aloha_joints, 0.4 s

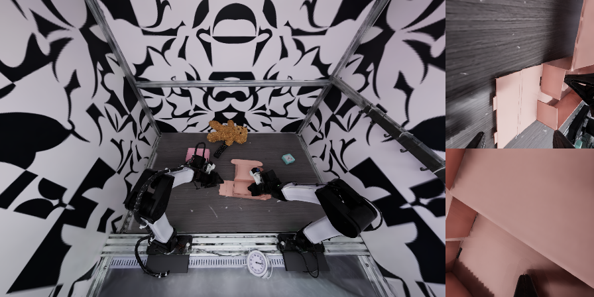R joints 28 93 31 6 -18 17, 271 -103 16, 32 52 -79, 35 -84 -41, 0. L joints -20 102 51 -16 41 -27, 292 83 49, 3 -71 -71, -4 -71 71, 59. Camera -48 65 802, 62 -1 -78, -1 -100 0
[-0.351, 1.778, 0.888, -0.281, 0.714, -0.463, 0.63, 0.488, 1.623, 0.546, 0.108, -0.315, 0.299, 0.00]

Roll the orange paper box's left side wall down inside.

[-0.365, 1.838, 0.844, -0.139, 0.734, -0.464, 0.63, 0.487, 1.626, 0.545, 0.073, -0.317, 0.298, 0.00]
